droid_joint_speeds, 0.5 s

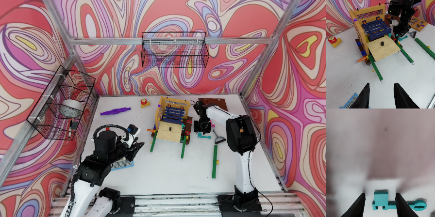R joints 18 128 94 -57 0 25, 398 -179 14, 0 0 -100, -13 -99 0, 45. L joints -18 39 45 -40 21 13, 215 171 258, 64 -57 -52, -66 -75 1, 33. Camera -119 63 905, 63 -1 -77, -2 -100 -1

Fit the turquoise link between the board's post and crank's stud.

[0.00, 0.00, 0.00, 0.00, 0.00, 0.00, 1.00, 0.00, 0.00, 0.00, 0.00, 0.00, 0.00, 0.63]
